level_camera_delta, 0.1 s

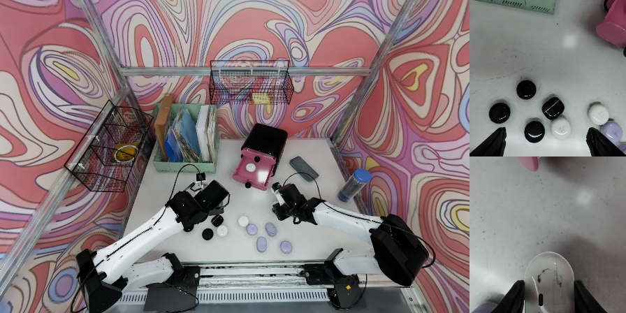R 197 828 387, -23 86 45, 89 1 45, 41. L -108 681 337, -2 83 56, 99 -6 13, 72. Camera 881, 0 77 64, 100 0 0

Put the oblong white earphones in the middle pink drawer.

R501459510505511499485 L500529491497476501501
